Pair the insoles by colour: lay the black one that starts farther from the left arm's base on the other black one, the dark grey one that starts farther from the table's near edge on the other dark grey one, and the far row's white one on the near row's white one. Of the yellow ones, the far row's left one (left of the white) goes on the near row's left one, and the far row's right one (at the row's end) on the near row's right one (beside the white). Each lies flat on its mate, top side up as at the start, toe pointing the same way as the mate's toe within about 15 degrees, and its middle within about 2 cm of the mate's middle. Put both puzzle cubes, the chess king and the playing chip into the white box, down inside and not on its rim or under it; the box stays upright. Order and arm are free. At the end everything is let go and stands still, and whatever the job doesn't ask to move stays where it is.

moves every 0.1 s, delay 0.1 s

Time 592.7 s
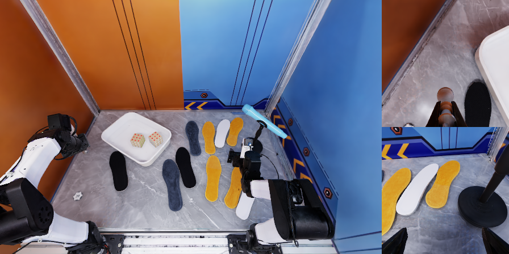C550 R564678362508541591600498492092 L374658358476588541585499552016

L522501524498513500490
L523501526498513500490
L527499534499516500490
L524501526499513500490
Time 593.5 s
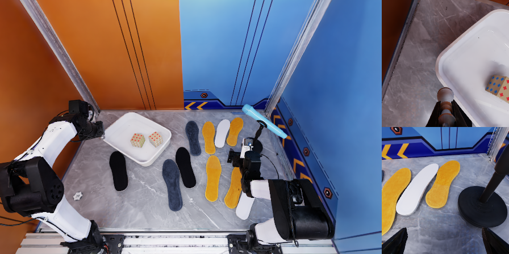C550 R564678362508541591600498492092 L387657378487587547596499529016

L524505522497513500490
L525507523497513500490
L528508531497515500490
L525509523497512499490
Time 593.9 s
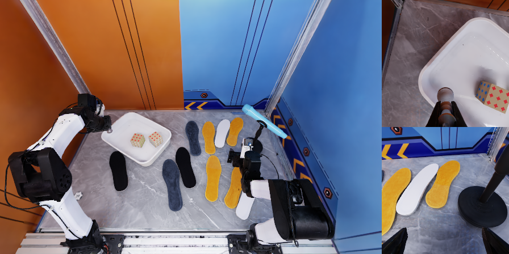C550 R564678362508541591600498492092 L393658389492587548599499517016

L524516520497511499490
L523522519497511500490
L525527525497512500490
L521522519498510500490
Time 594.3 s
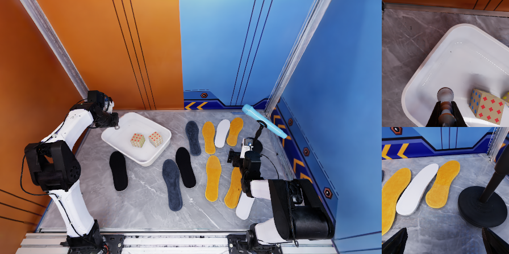C550 R564678362508541591600498492092 L399663397497588547600500507016

L517526514499508500490
L512526510500505500490
L510529511501504500490
L509527506500503499490
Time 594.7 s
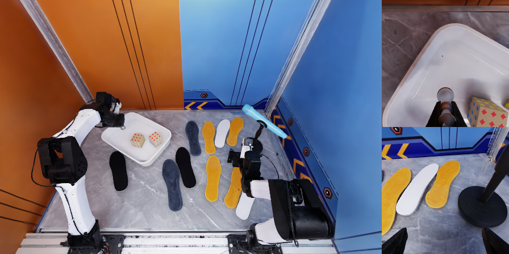C550 R564678362508541591600498492092 L402668401499588548600500502016

L508529501499503499490
L506525500
L506524501
L506520501
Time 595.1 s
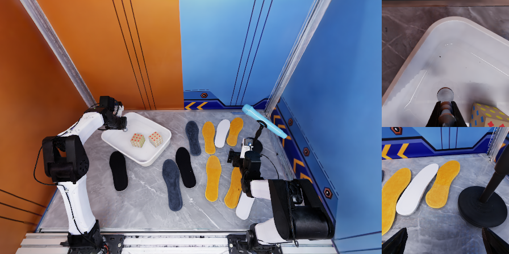C550 R564678362508541591600498492092 L403675401500588547600499501016

L506520500
L505520499
L506521498
L506519498
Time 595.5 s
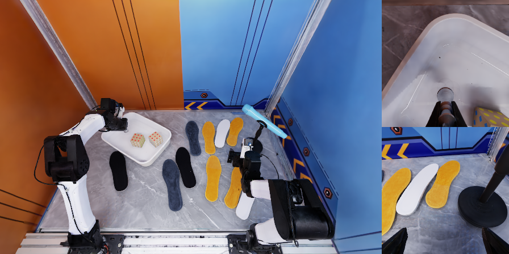C550 R564678362508541591600498492092 L403677402500588548600499501016

L506520498
L506520498
L505518497
L505516496497502500490
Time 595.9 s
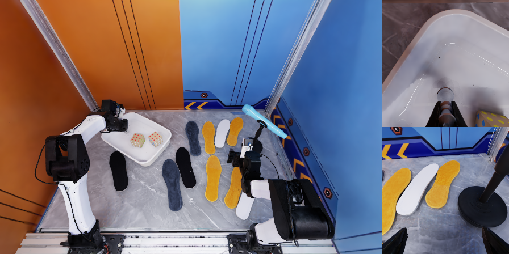C550 R564678362508541591600498492092 L403679402500588548600499501016

L506513496497502500490
L506512497
L506512497
L505512497
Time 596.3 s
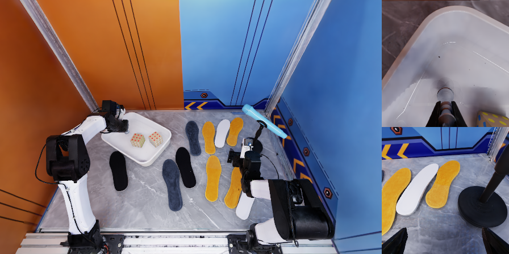C550 R564678362508541591600498492092 L403680402500588548600499500016

L505510497
L503506497
L502503498
hold
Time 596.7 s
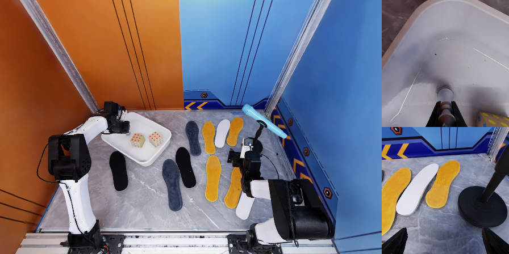C550 R564678362508541591600498492092 L404683401501589546600500499016

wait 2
L500501500500500500516
L500500500500500500516
L500500500500499500514
hold
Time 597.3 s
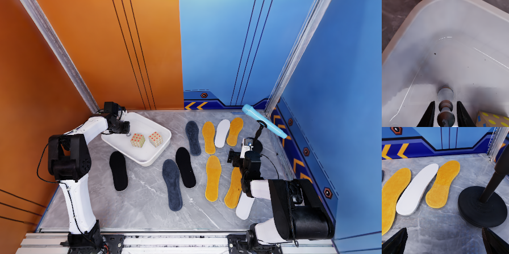C550 R564678362508541591600498492092 L404683401501589546600499499030

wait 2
L499491500
L499482500
L499467499
L498452499
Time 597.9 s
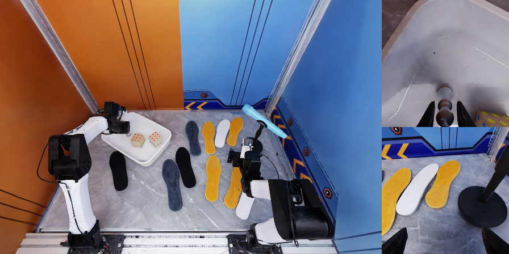C550 R564678362508541591600498492092 L405682401501589545600499499031

L492440486500501500500
L487434471499503500500
L483443457498504501500
L479450453498505501500
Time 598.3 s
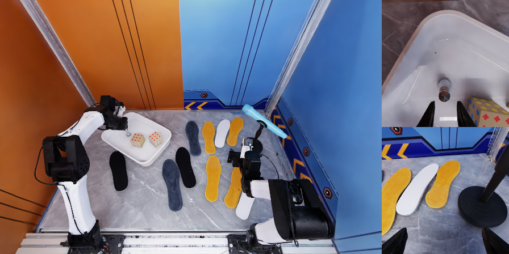C550 R564678362508541591600498492092 L404669397502590544600499496031

L477465450497506501500
L485481463496505501500
L487490463496506501500
L487492461496507501500
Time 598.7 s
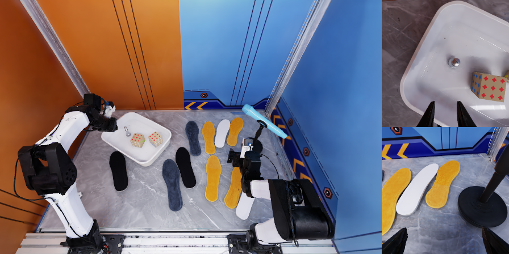C550 R564678362508541591600498492092 L398663386503591541600500493031

L484490453496507501500
L485483466500505501500
L485482466500506501500
L487486464499508501500
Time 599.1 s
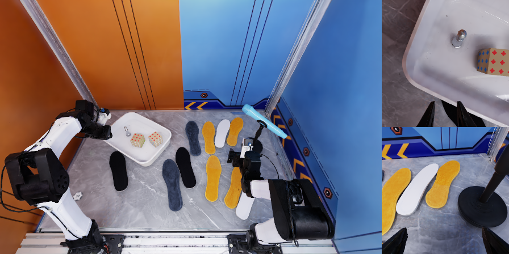C550 R564678362508541591600498492092 L393664375504593537599501488031

L484491455497509501500
L487490465498506500500
L488489465498507501500
L489490463498508501500
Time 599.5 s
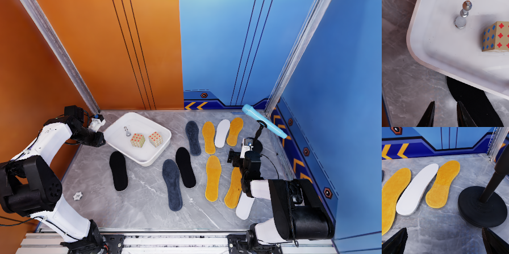C550 R564678362508541591600498492092 L388664364505594533598501482031

L486492453496509501500
L489490463497507500500
L490490463497508500500
L491493461497509500500
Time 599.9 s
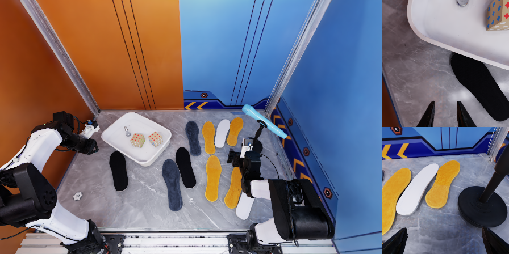C550 R564678362508541591600498492092 L383664355505596529597502477031

L488495452496510500500
L491492462497507500500
L492491463497508500500
L492493461497509500500
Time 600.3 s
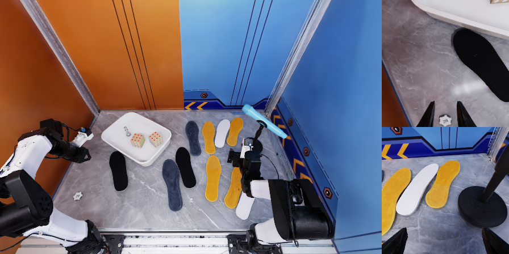C550 R564678362508541591600498492092 L378665345505597525596502472031

L490496452495509499500
L493494462497507499500
L495494463497508500500
L495496460497509500500
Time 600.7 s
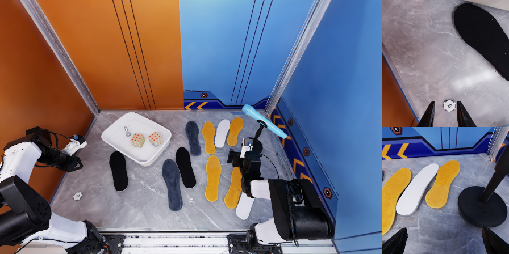C550 R564678362508541591600498492092 L373666335506598521594502466031

L492498453496509500500
L494496462497507499500
L496498465497507499500
L497500466497508499500
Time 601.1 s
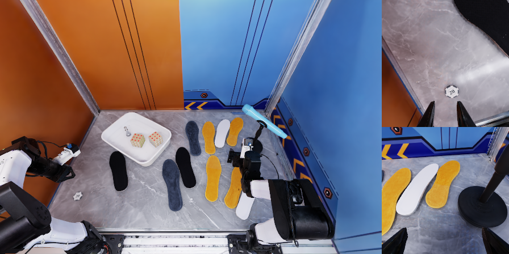C550 R564678362508541591600498492092 L369667325506598518592502461031

L497502464497507499500
L496501466497506500500
L500498475498505500500
L502500480498505500500
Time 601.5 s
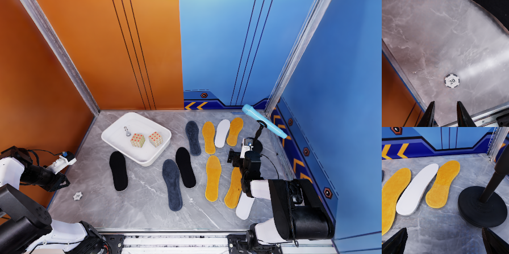C550 R564678362508541591600498492092 L366670317507599516590501457031

L503501483498504500500
L503502484498503500500
L501501486
L500500487
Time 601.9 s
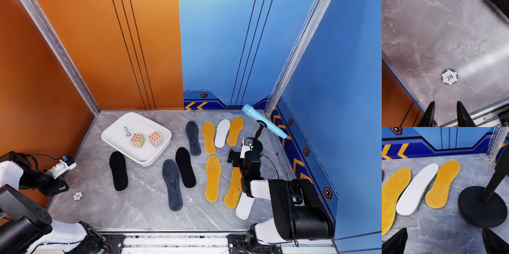C550 R564678362508541591600498492092 L366673314508599514589499454031

L499500488
L500500488499501501500
L500499490
L501497492
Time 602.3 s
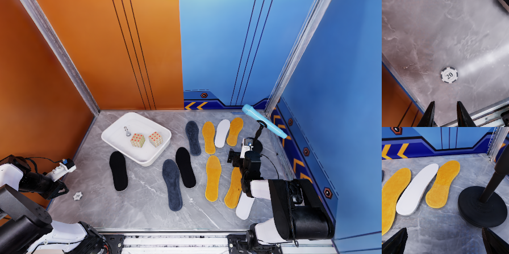C550 R564678362508541591600498492092 L365675312508599513589499454031

L502495492
L502495493
L503495493
L503495492
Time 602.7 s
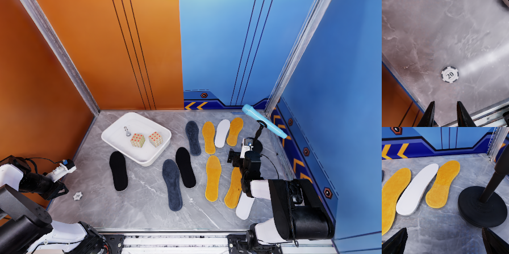C550 R564678362508541591600498492092 L365675312507599513588500453031

L503495493
L504496494
L504498496
L503500498
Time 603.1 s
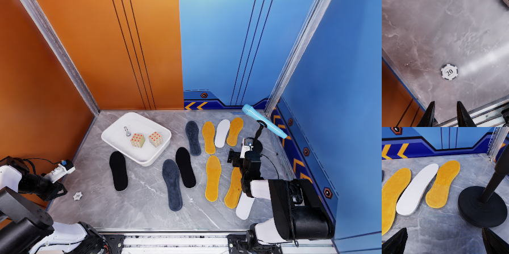C550 R564678362508541591600498492092 L365673310507599513589500453031

hold
hold
hold
hold
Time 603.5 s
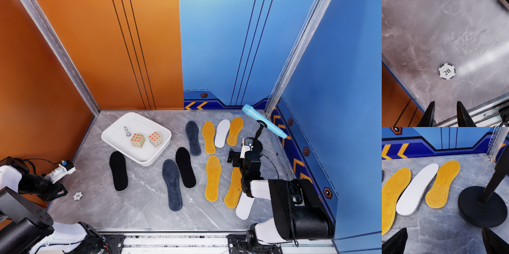C550 R564678362508541591600498492092 L366673310508599513589499453031

L504511503502502499521
L508523505503503498521
L510534508505506498511
L507535512508506498500
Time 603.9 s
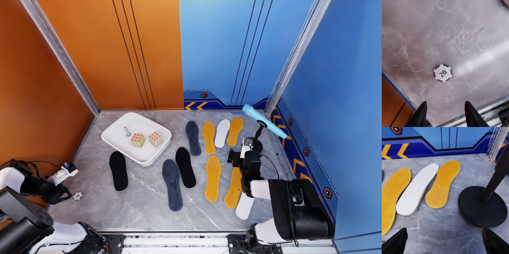C550 R564678362508541591600498492092 L369680308510599511588496452051

L503529516510506499500
L500526517509505499500
L497522515508504500500
L497520513507503500500
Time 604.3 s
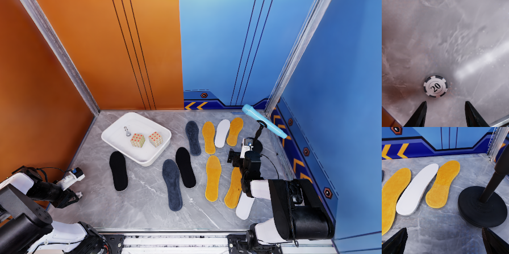C550 R564678362508541591600498492092 L370688309512598515586497448051

L498514512506502500500
L498512511505502499500
L498511510504501499500
L499513508503501499500
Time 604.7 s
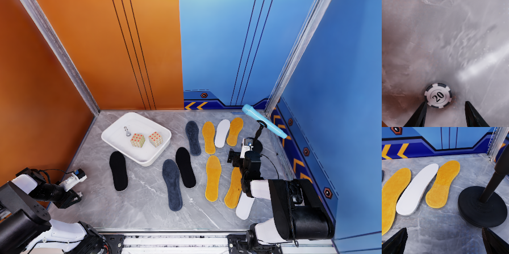C550 R564678362508541591600498492092 L370691311512598517585499447051

L501512507503501499500
L501512507503501499500
L500512507503501499500
L500510507503501498500
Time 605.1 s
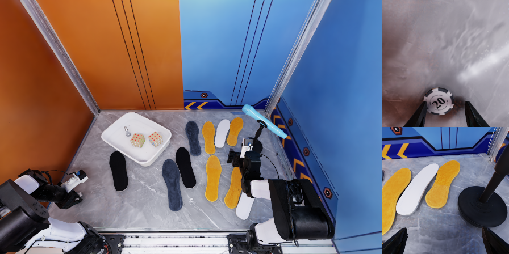C550 R564678362508541591600498492092 L370694311511598517585500447051

L501509506502501498500
L503509504
L503509504
L503509504
L503509503
L503509503
L503509503
L503509503
L503509503501500497460
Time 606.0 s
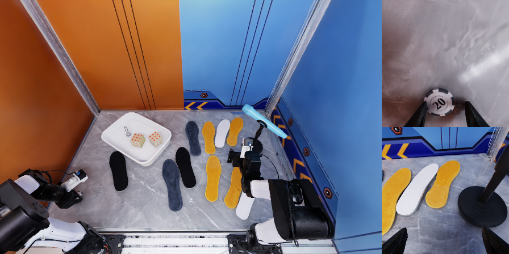C550 R564678362508541591600498492092 L369694311511598518585500447051

L503509503501500497460
L506509501500500496468
L507509500499500496488
L505509499499500497500
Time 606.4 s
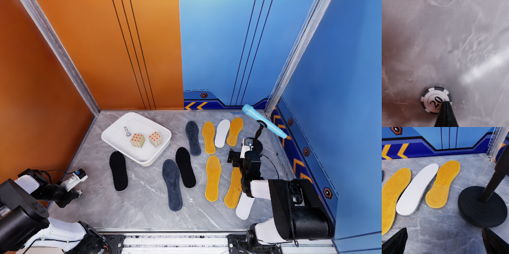C550 R564678362508541591600498492092 L369694313510597520585502447000

L505509498499500497500
L505509498499500497500
L505509498499500497500
L505509498499500497500
L505509498499500497500
L504496497498500499500
L503483496
L503472495
L500463497
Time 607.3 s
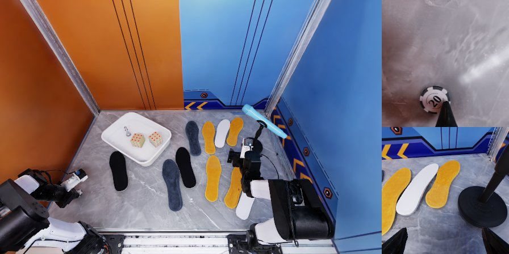C550 R564678362508541591600498492092 L370692311513597518585499447000

L497469501
L499481500
L501491498
L499494500
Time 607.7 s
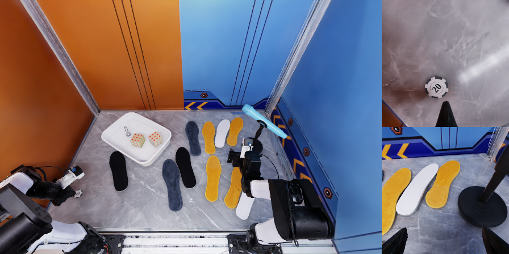C550 R564678362508541591600498492092 L370686311513597518585499447000

L497494501
L496493502
L496494503501500503500
L496494503501500503500
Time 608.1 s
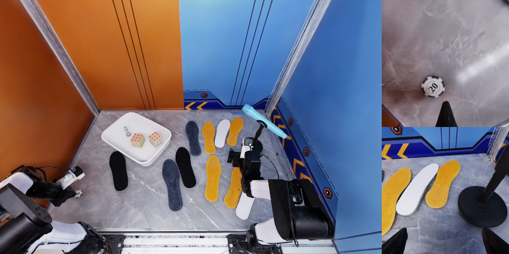C550 R564678362508541591600498492092 L370685311513598518585499447000

L497497502
L498499501
hold
hold
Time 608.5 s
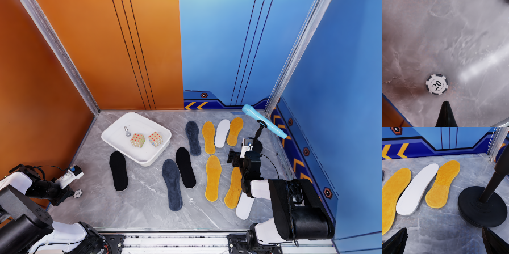C550 R564678362508541591600498492092 L369684311511598518585501447000

L500500501500500500540
L500500501500500500540
L499500500500500500540
L499500500500500500525
L499500501500500500517
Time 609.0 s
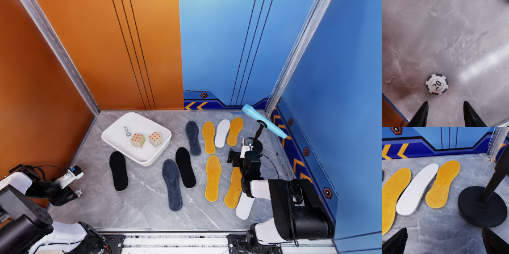C550 R564678362508541591600498492092 L369684311511598518585501447059

L500500501500500500505
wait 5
L500507508500501499500
L500512516
L499512516501502499500
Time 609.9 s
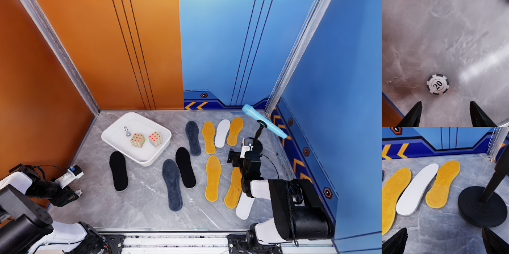C550 R564678362508541591600498492092 L369685313512598518584500446064

L498515512
L497515507502501499500
L499517505
L502516502
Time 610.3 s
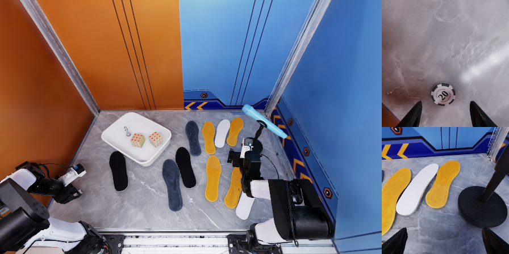C550 R564678362508541591600498492092 L368689316511598518584500445064

L504515501
L505515500
L505516499
L506515499501501497500
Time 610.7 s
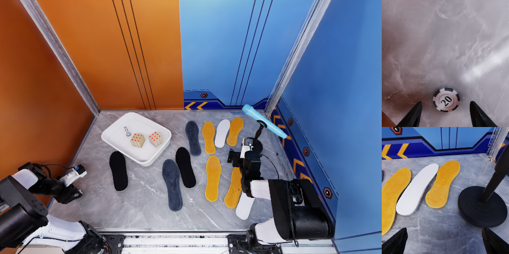C550 R564678362508541591600498492092 L368691316511598518584501445064

L506514499
L506515499
L506513499501501497500
L506511499501501497500
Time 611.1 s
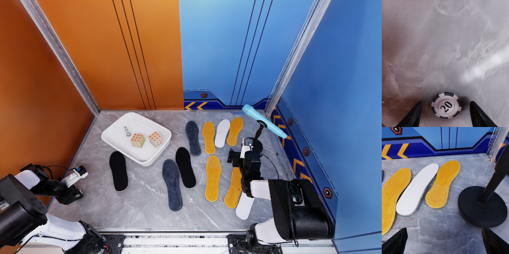C550 R564678362508541591600498492092 L368694316511598518584501445064

L506508500501501497500
L507507500501502497500
L508507499501502497500
L507506499501501497500
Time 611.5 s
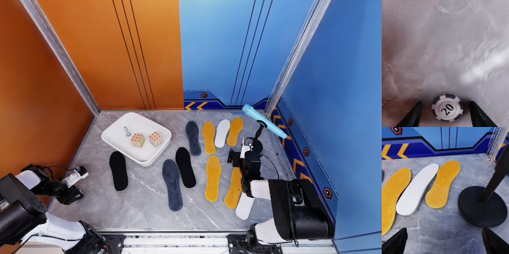C550 R564678362508541591600498492092 L367694316511598519584501445064

L507506498500501497500
L507506498500501497500
L507506498500501497500
L507506498500501497460
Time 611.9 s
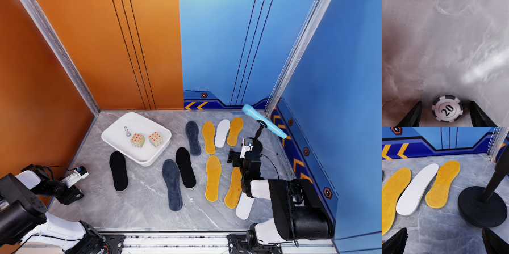C550 R564678362508541591600498492092 L367694316511598519583501445064

L507506498500501497460
L505506498500501498460
L503503498500501499464
L503503498500501499464
